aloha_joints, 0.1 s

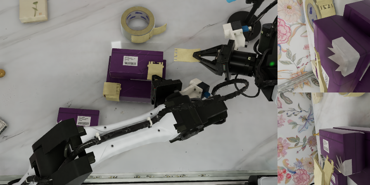R joints -1 86 49 -5 -60 51, 352 -160 172, 37 87 -33, -11 -31 -94, 2. L joints -69 124 104 -63 -62 17, 300 -48 145, 84 28 -46, -49 4 -87, 2. Camera -1 5 851, 35 -1 -94, -2 -100 0
[-1.196, 2.172, 1.813, -1.096, -1.077, 0.305, 0.02, -0.011, 1.495, 0.859, -0.081, -1.045, 0.896, 0.02]

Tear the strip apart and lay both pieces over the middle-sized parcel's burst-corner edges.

[-1.194, 2.228, 1.880, -1.184, -1.123, 0.235, 0.00, -0.011, 1.495, 0.859, -0.081, -1.045, 0.896, 0.00]
